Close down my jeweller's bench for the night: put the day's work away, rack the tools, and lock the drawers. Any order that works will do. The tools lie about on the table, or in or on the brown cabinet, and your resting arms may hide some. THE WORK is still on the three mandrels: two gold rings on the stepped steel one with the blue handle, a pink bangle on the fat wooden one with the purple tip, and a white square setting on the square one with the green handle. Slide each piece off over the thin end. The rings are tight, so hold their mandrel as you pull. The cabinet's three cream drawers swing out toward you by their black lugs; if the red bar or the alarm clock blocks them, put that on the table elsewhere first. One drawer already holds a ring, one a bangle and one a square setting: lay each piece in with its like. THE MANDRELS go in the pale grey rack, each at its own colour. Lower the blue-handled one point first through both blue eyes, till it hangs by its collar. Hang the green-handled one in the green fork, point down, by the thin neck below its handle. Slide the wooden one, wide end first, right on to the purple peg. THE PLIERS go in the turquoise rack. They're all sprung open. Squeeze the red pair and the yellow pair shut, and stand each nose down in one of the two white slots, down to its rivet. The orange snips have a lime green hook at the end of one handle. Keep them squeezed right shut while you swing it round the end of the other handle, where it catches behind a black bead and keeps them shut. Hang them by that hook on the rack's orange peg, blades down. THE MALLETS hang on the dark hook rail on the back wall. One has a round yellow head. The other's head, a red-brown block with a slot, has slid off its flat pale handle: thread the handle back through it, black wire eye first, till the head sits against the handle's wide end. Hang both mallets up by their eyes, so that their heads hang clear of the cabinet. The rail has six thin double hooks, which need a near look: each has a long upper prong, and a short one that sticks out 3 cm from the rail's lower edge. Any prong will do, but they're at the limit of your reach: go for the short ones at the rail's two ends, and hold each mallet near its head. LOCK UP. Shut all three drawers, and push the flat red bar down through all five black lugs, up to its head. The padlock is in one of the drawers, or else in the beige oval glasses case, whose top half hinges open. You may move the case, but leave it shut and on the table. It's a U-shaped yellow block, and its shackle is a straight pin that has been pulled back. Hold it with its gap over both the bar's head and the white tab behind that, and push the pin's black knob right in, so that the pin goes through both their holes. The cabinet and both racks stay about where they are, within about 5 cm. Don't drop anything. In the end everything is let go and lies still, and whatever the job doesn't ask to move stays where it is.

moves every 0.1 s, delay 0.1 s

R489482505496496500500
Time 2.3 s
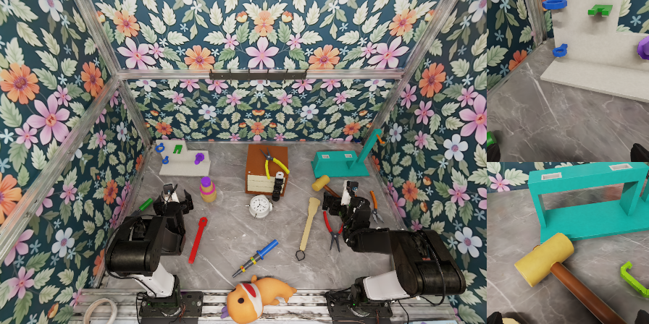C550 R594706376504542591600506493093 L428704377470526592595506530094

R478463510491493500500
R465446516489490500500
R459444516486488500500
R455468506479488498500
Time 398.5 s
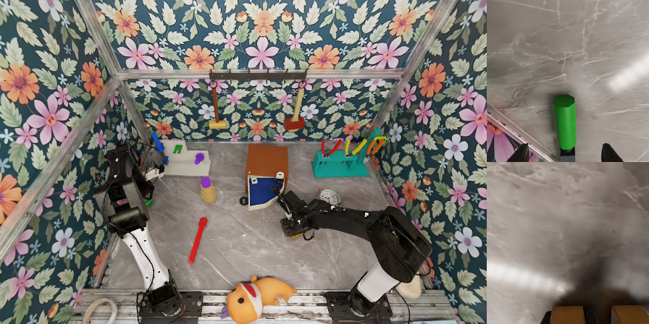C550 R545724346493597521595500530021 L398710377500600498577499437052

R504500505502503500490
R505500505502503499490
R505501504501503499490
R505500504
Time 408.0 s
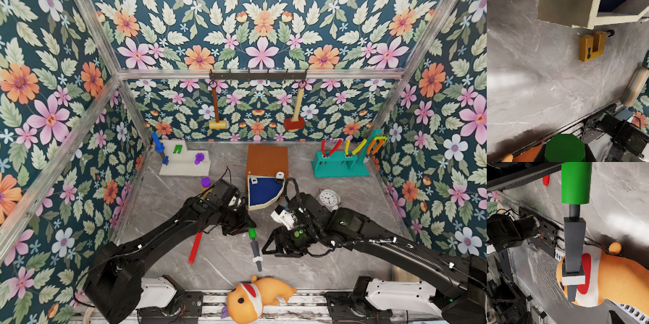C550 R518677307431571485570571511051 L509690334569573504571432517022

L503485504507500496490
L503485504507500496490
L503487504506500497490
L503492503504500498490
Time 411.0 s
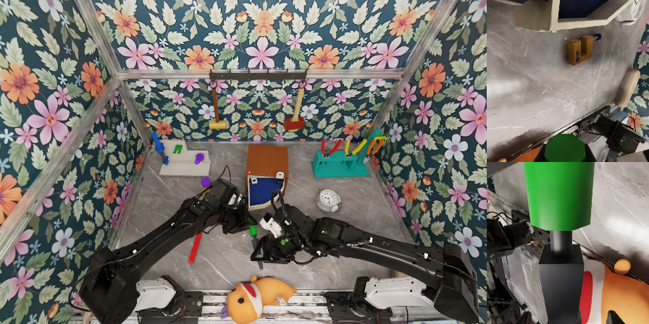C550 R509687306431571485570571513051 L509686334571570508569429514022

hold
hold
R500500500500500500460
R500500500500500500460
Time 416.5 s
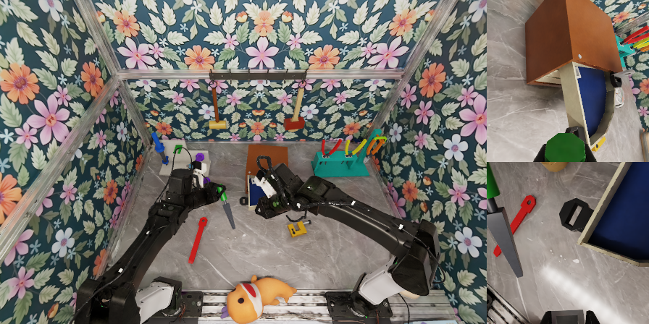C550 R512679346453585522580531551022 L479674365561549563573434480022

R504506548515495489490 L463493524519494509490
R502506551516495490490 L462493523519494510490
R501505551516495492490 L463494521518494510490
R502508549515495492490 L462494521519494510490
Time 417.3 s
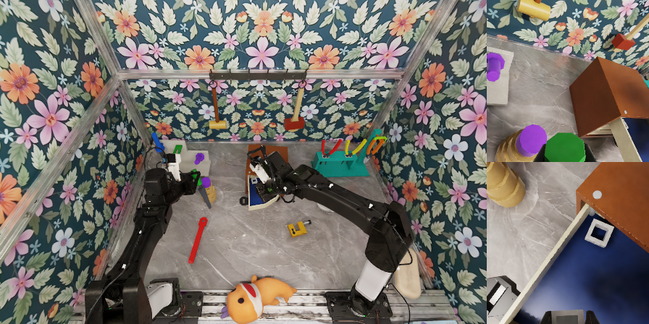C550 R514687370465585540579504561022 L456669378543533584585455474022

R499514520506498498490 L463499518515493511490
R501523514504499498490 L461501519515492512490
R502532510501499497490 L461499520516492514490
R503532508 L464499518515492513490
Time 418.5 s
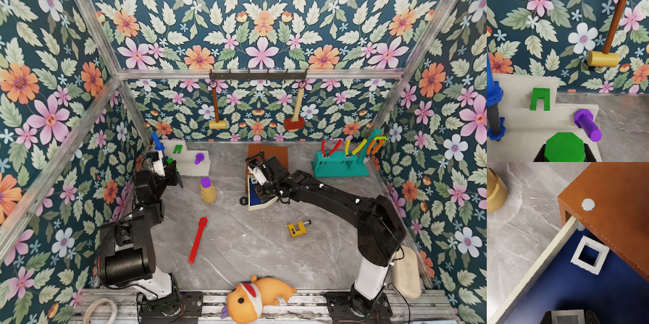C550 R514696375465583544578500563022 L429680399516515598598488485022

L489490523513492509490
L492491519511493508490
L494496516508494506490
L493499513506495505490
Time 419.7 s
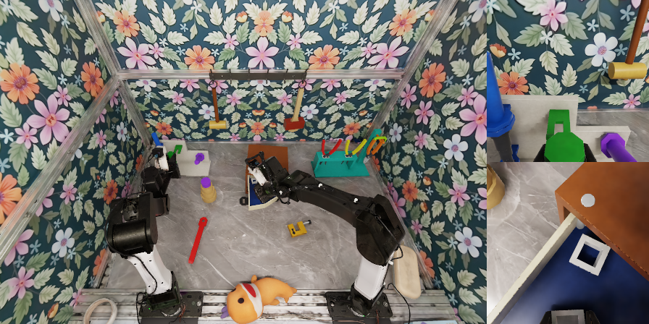C550 R514696375466583543578499563022 L427680409509505599600497491022

L495500503503497502490
L495500503502497502490
L496501502502497502490
L497500501
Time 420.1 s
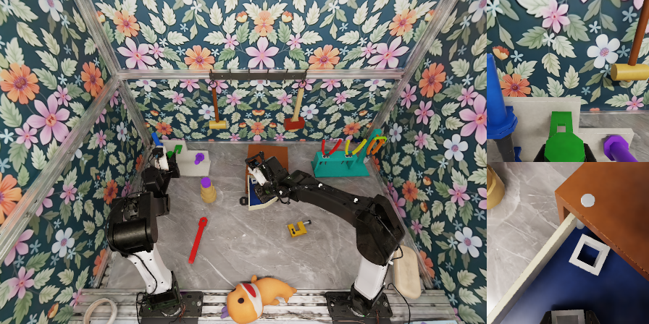C550 R514696375466583543578499563022 L426680410507504600600499493022

hold
hold
hold
hold
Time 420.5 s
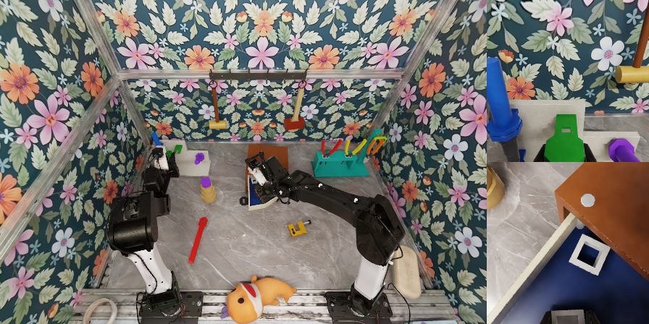C550 R514696375466583543578499563022 L425680410506502600600500494022

L501502500
L501502500
L500502500
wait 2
R499499500501500501514 L500501507
R500499500500500501512 L501501514
R500499500500500500510 L501501520
L501501522
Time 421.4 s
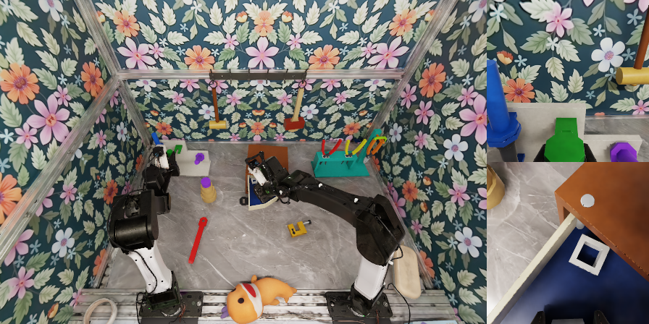C550 R514696375466583543578499563033 L426679414506501600600500494022

R499490500 L500503520
R499483499 L499504518
R500479499 L499505514497499499490
R501486498 L499506509497499499490
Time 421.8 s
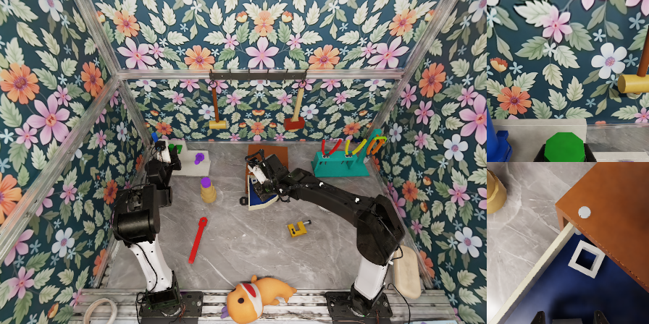C550 R513692376465582544578499563033 L426679420507500600600500493022

R503489495 L499506504497499499490
R503490495 L499505502
R502488496 L499505501
R501487496 L499504501
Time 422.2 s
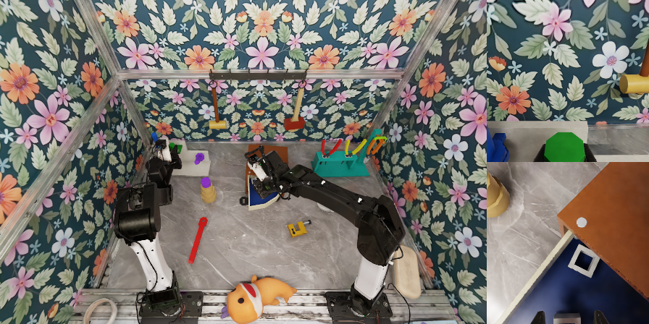C550 R513689376466583544578499563033 L426679421506501600600500494022

R501487496 L499503501
R501488495 L499503501
R501488496 L500502501
R501491496
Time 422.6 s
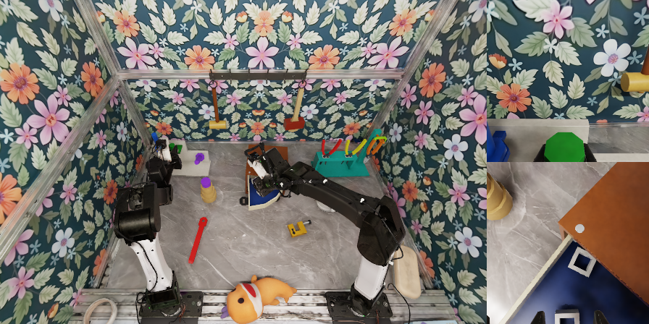C550 R513686376466583544578499563033 L426680421506503600600500494022

R501494496
R501496496
R501497496
R500496496
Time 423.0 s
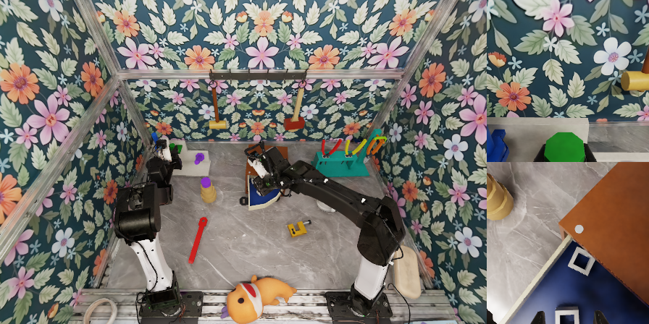C550 R513686375466583543578499563033 L426680421506503600600500494022

R500496497
R500496497
R501497499
hold
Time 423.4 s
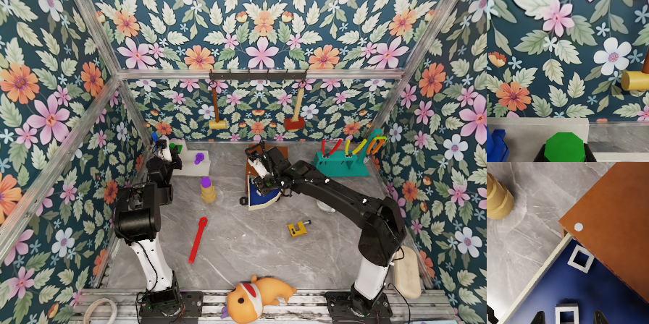C550 R514685375466583544578499563033 L426680421506503600600500494022

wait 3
L500499502
L500499504
L500500506
L501501506
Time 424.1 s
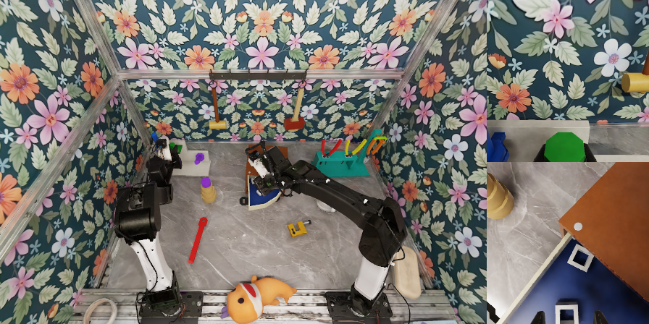C550 R514685375466583544578499563033 L426680422506502600600500494022

L501502506
L501501506
L501500507
L501500507
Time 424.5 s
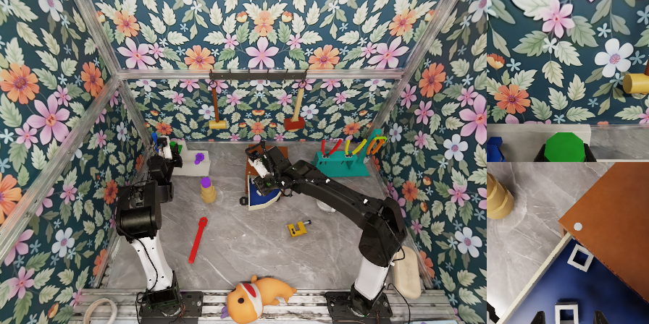C550 R514685375466583544578499563033 L426680424506503600600500494022

L501500504
L500500502
hold
hold
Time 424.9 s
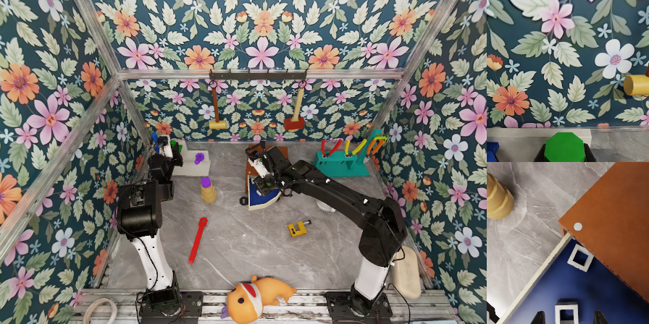C550 R514685375466583544578499563033 L426680425506503600600500494022

L500500504
L500500507
L500500506
L501500506
L501500507
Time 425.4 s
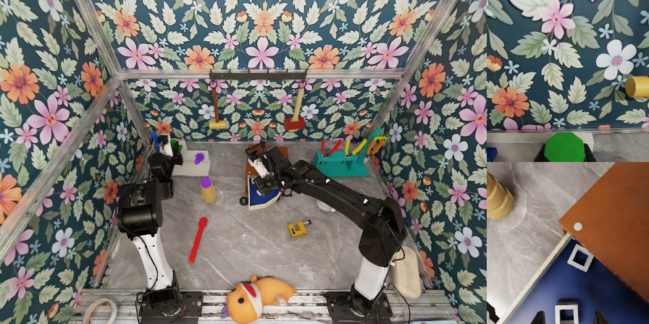C550 R514685375466583544578499563033 L426680427506503600600500494022

L501500507
L501503505
L501506503
L500506502
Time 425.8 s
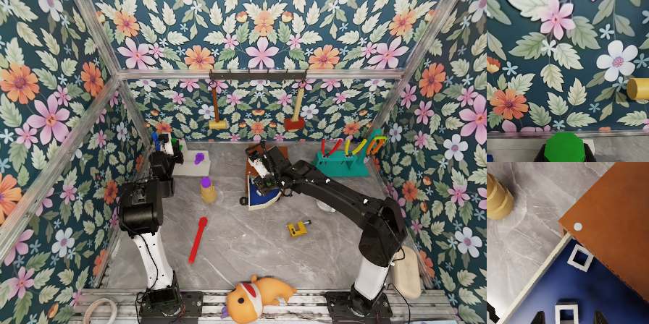C550 R514685375466583544578499563033 L426681429506503600600500494022

L500504501
hold
hold
hold
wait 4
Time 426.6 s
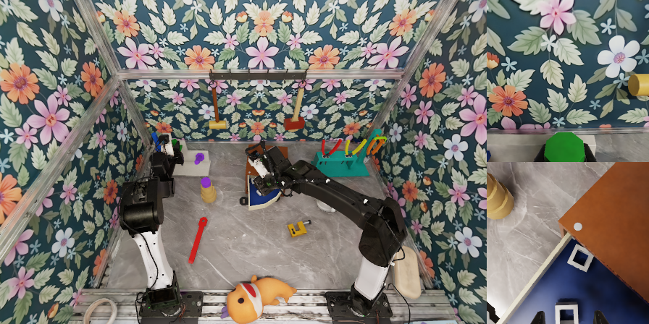C550 R514685375466583544578499563033 L426682429506504600600499494022

hold
L501499500501500500524
L501499500500500500524
L500500500500500500520
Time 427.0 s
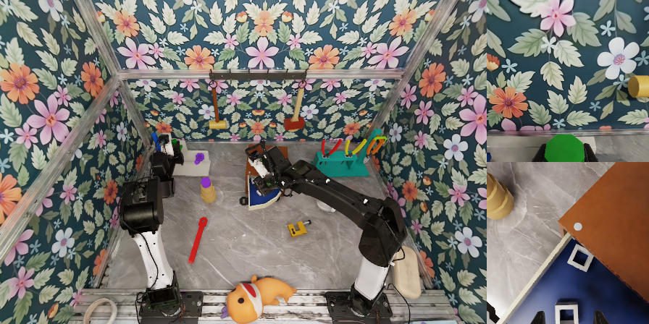C550 R514685375466583544578499563033 L426681429506502600600500494044

L500503500
L500503500
L500503500
L499504485
L497504470
L497503467
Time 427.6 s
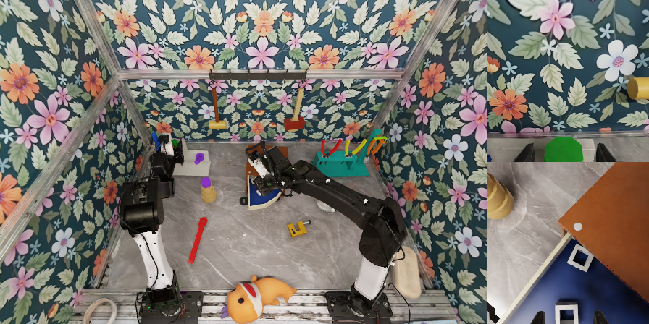C550 R514685375466583544578499563033 L427685427506504600600499494044

L502487466498501501500
L504471467497501502500
L511466468490501502510
L516469471483502502510
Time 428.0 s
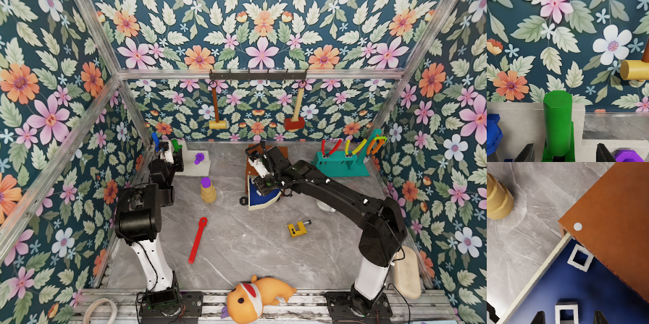C550 R514685375466583544578499563033 L428680417505508600600499495048

L520483475476502502512
L522497477470502502507
L522508477467501502511
L520513473466500502507
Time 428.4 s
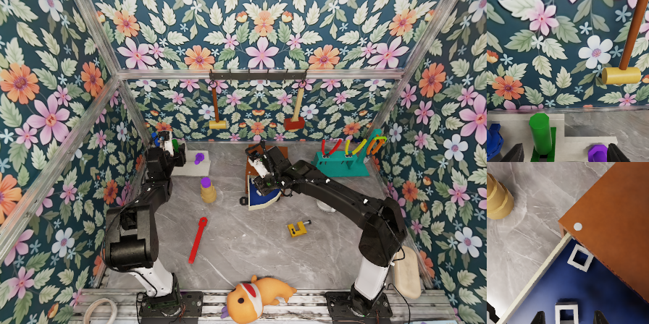C550 R514685375466583544578499563033 L435669413508525596600500492063

L518517470465499502510
L518517467466499503507
L517517466467500503500
L517518464467500503500
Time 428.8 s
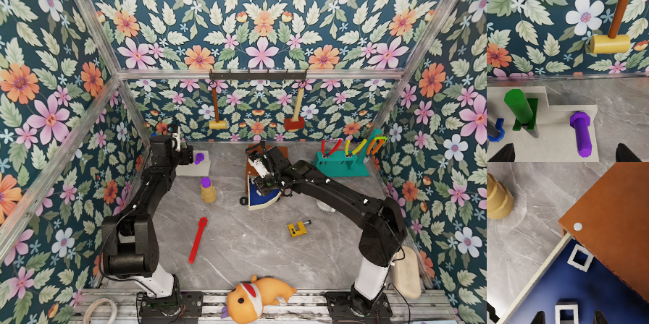C550 R514685375466583544578499563033 L442670408508551585600499491073

L517519463468500503500
L517524464468500503500
L517534464466499503500
L516540463465499502500
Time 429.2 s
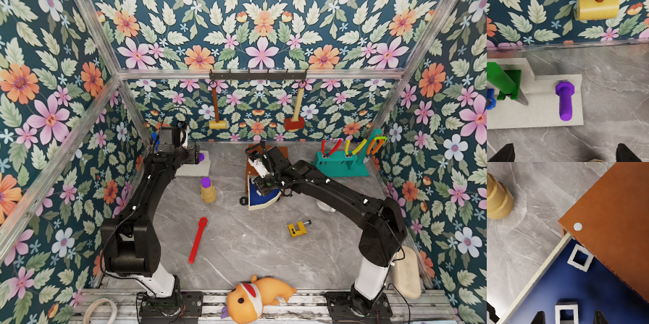C550 R514685375466583544578499563033 L449670401508570571599500489073

L515541462465498502500
L515539461466498502500
L514537463468498503500
L512535465471498503500
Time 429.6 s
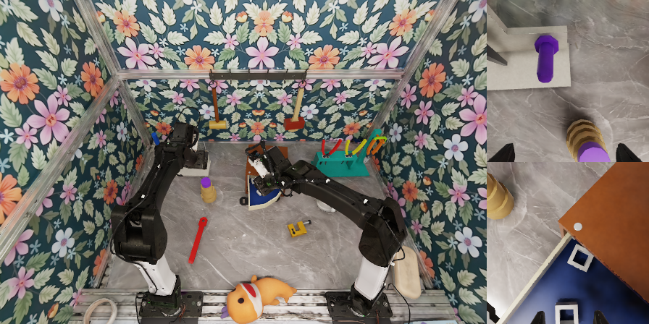C550 R514685375466583544578499563033 L456680395507587548599499489073

L509531467475498502500
L505526470479498502500
L503520475483498502500
L503516479486498502500
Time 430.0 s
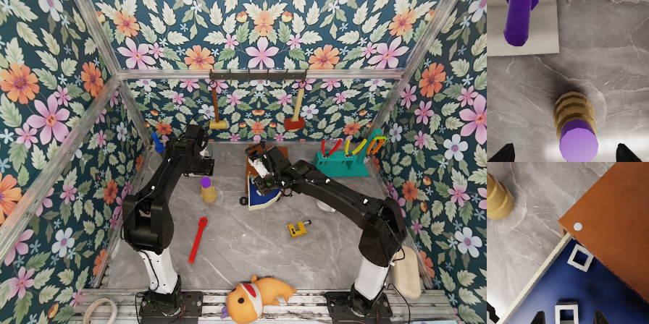C550 R514685375466583544578499563033 L459687389505595531599498489073

L502514482487498501500
L501512483488499501500
L501512483489499501500
L502511483489499501500
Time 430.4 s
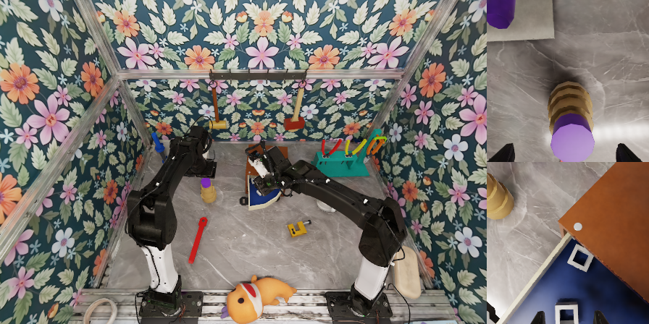C550 R514685375466583544578499563033 L460690387504597525599499489073

L503511483489499501500
L502509485491499501500
L500507486492499501500
L498505486493499501500
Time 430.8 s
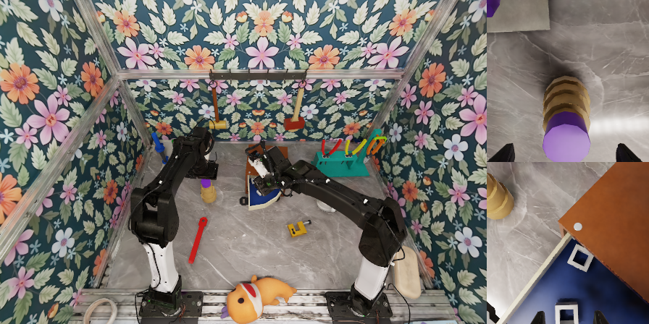C550 R514685375466583544578499563033 L462692386504598521599499489073

L498504487494499500500
L498504488494499500500
L498504488494499500500
L498504489495499500500
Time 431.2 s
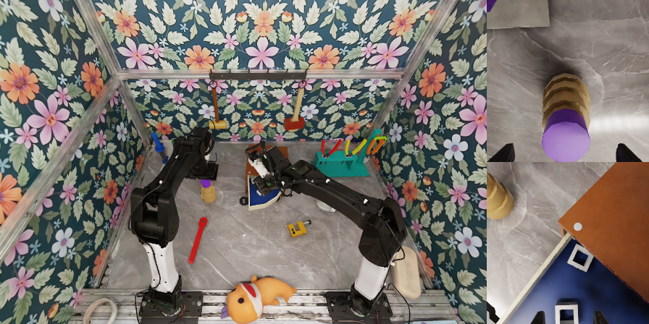C550 R514685375466583544578499563033 L462692385503598519599499490073

L499503492496499500500
L499503495
L500502497
L500502499
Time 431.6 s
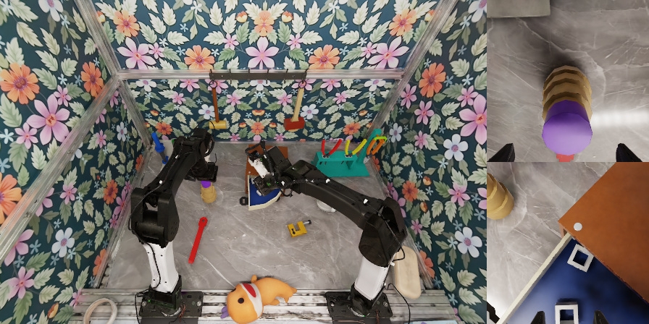C550 R514685375466583544578499563033 L461693383503599516600499490073

hold
hold
hold
hold
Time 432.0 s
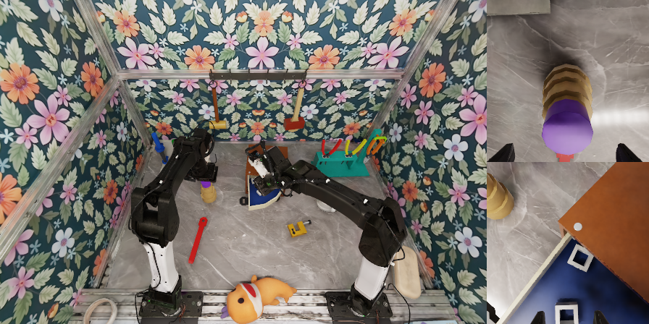C550 R514685375466583544578499563033 L461693383503599516600499491073

L500512502
L501521504
L501528504
L502526506
L501520508
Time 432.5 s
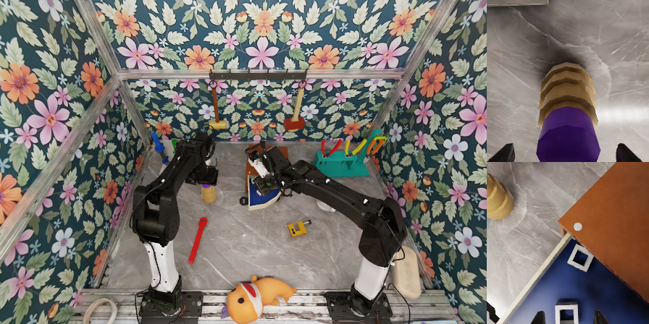C550 R514685375466583544578499563033 L461700383502599513600499491073

L501515508503500500500
L501512508503500500500
L500511506
L500511505
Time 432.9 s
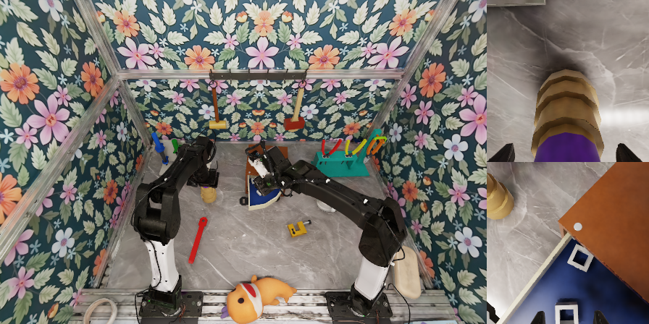C550 R514685375466583544578499563033 L461704384502599514600499491073

L500511504
L500511504
L500509504
L500506503
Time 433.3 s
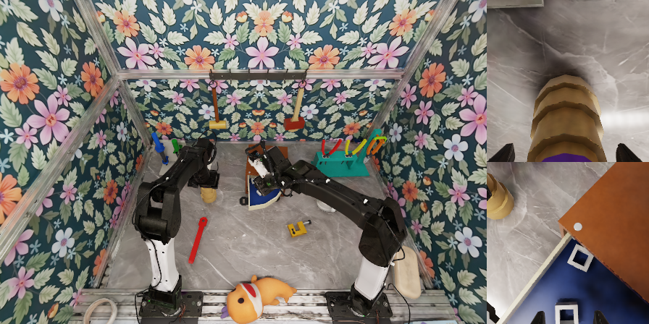C550 R514685375466583544578499563033 L461707385502599514600499491073

L500503502
L500502501
L500502500
L500502500
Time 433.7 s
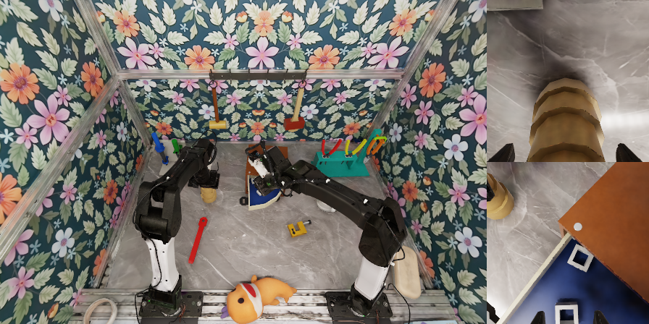C550 R514685375466583544578499563033 L462708385503599515600499491073

hold
hold
hold
hold
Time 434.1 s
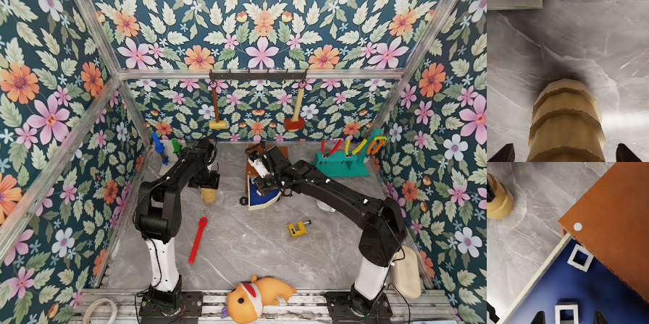C550 R514685375466583544578499563033 L462708385503599515600499491073

L500499500501500500460
L500499500500500500460
L500499500500500500460
L499499500500500500460
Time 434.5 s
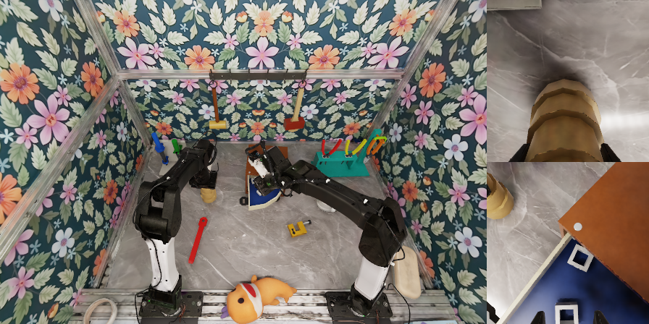C550 R514685375466583544578499563033 L462708385503599515600499490049

L500499500500500500460
L500499500500500500460
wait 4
L500481500501500500490
L499462499
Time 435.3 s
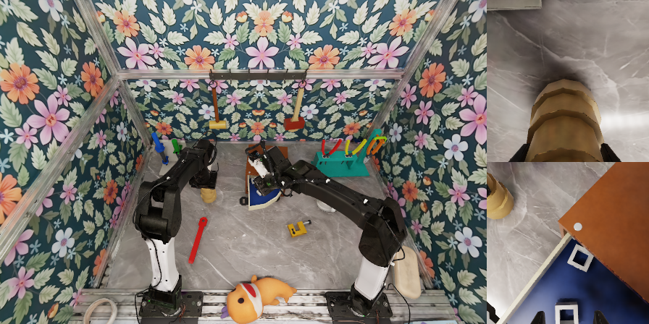C550 R514685375466583544578499563033 L462708385503599515600499490049

L496455500509500498490
L493455500516499497490
L490463498522499497490
L487467502526499496490
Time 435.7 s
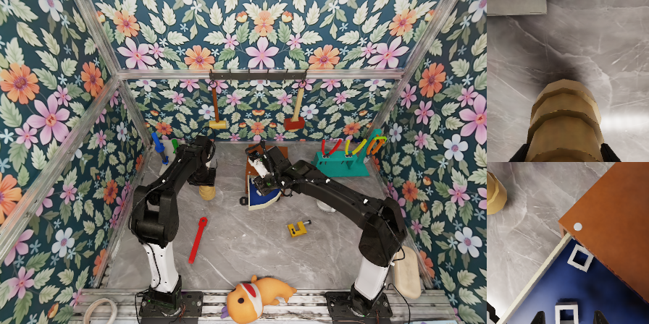C550 R514685375466583544578499563033 L460700382504598521600498491049

L487470512531499496490
L488470520533500496490
L489469526535500497490
L490466529537501497490
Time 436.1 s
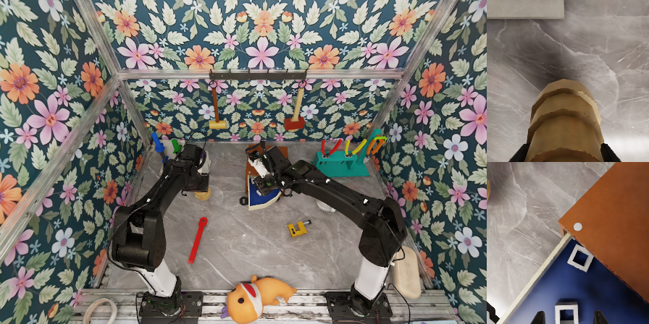C550 R514685375466583544578499563033 L456697380506591540600497493049

L490464531538500498490
L489461532539500498490
L490459534540500499490
L489457535541500499490
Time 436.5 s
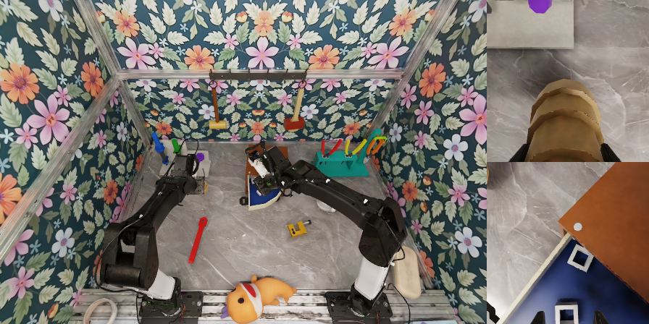C550 R514685375466583544578499563033 L452696383506579561600497494049

L490455535542500500490
L491453535543500500490
L492452536542500500490
L493450535541500501490
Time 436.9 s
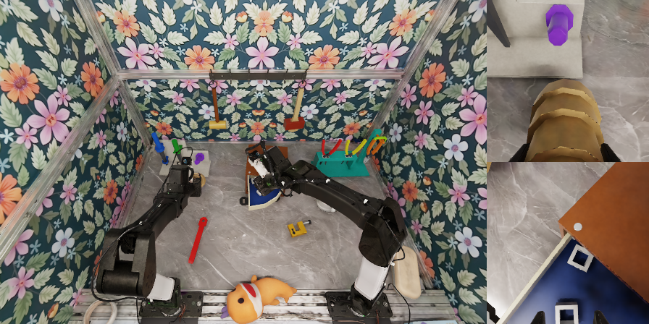C550 R514685375466583544578499563033 L449697387506562578600498494049

L495451532536500501490
L497458528528500501490
L498464524522500501490
L498468522518500501490
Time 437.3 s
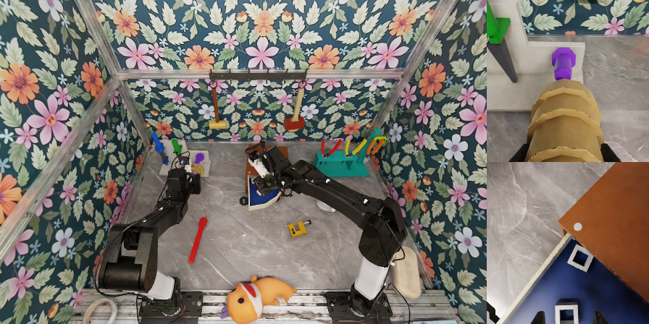C550 R514685375466583544578499563033 L448693393506546589600498494049

L498472520516500501490
L498474519514500501490
L498472517514500501490
L498469515514500501490
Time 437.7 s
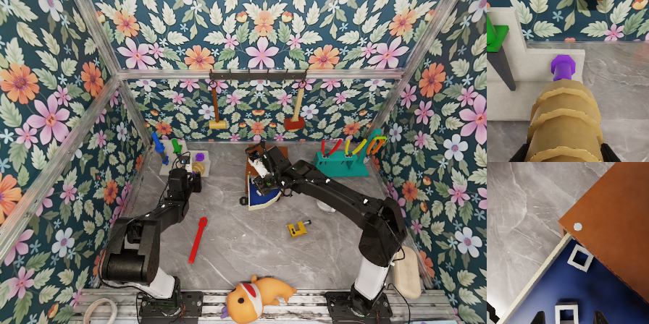C550 R514685375466583544578499563033 L448695395506545589600498494049

L498466514514500501490
L498466514514500501490
L497467513514500501490
L498469512513500501490
